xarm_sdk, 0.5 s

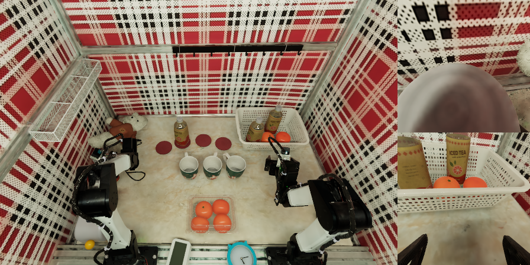R 387 -333 94, 91 -25 -34, -22 -97 12, 94. L 334 489 111, 10 90 -43, 99 -11 -1, 73. Camera -116 34 898, 64 2 -77, 1 -100 -2
right.set_servo_cartesian([387.1, -332.8, 94.0, 161.0, -68.8, 5.2])
right.set_gripper_position(850)
left.set_servo_cartesian([334.3, 489.4, 110.9, -179.1, -64.6, 82.9])
left.set_gripper_position(658)

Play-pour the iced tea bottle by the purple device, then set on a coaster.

right.set_servo_cartesian([387.3, -332.8, 94.3, 160.9, -68.9, 5.2])
left.set_servo_cartesian([337.3, 489.0, 158.1, -180.6, -66.2, 84.1])
left.set_gripper_position(286)
